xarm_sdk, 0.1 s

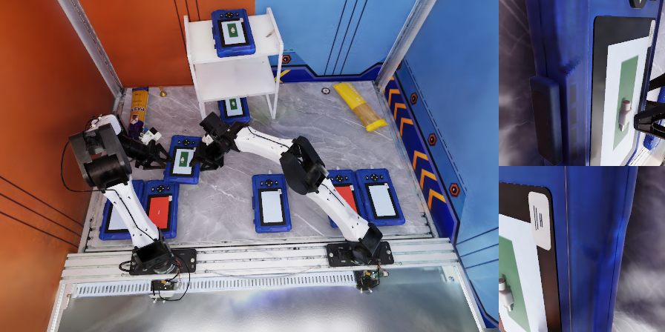R 327 214 40, -12 67 -73, -9 -74 -67, 41. L 332 320 61, -4 -71 -71, 6 -71 70, 42. Camera -179 48 912, 50 -2 -87, -4 -100 0
right.set_servo_cartesian([327.3, 214.4, 40.1, -137.4, 8.3, 1.0])
right.set_gripper_position(359)
left.set_servo_cartesian([331.8, 320.2, 61.1, 135.2, 4.3, 0.8])
left.set_gripper_position(369)

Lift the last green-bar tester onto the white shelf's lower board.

right.set_servo_cartesian([327.3, 212.2, 47.1, -137.4, 8.3, 1.0])
right.set_gripper_position(356)
left.set_servo_cartesian([330.9, 323.6, 47.3, 135.2, 4.6, 0.9])
left.set_gripper_position(363)
